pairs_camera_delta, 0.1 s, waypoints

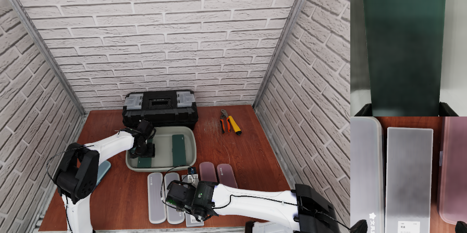R 75 329 689, 2 34 94, 100 -8 1, 88. L -159 198 892, 2 47 88, 100 -4 0, 68. Camera 822, -3 -68 -73

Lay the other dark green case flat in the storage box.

R: position x=-2 y=+19 z=+11 rotation rx=+0.0 ry=-0.2 rz=+0.0 | L: position x=+0 y=-7 z=-7 rotation rx=+0.4 ry=+0.9 rz=+0.1 grip=+8
